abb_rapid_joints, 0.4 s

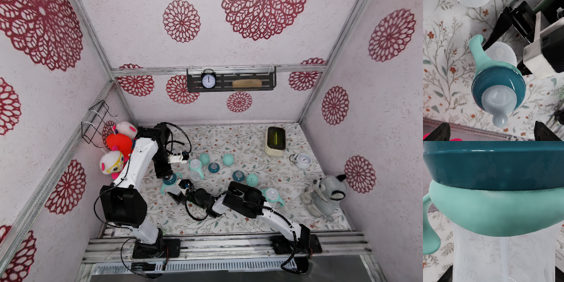R joints 65 148 76 70 5 1, 271 252 46, 49 87 -2, 87 -49 0, 76. L joints -8 95 92 -88 0 65, 281 266 195, 1 1 -100, -96 -28 -1, 77. Camera -138 54 895, 64 0 -76, -3 -100 -2
T_ROB_R: MoveAbsJ [65.0,147.6,76.2,70.2,5.2,0.7], vmax, fine, tool0;
T_ROB_R: g_MoveTo 75.7;
T_ROB_L: MoveAbsJ [-8.1,94.6,92.0,-88.0,-0.1,65.0], vmax, fine, tool0;
T_ROB_L: g_MoveTo 77.0;

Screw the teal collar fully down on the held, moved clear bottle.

T_ROB_R: MoveAbsJ [64.9,147.7,76.3,70.2,5.6,0.4], vmax, fine, tool0;
T_ROB_R: g_MoveTo 64.3;
T_ROB_L: MoveAbsJ [-8.7,92.4,78.4,-75.9,0.1,64.3], vmax, fine, tool0;
T_ROB_L: g_MoveTo 76.6;
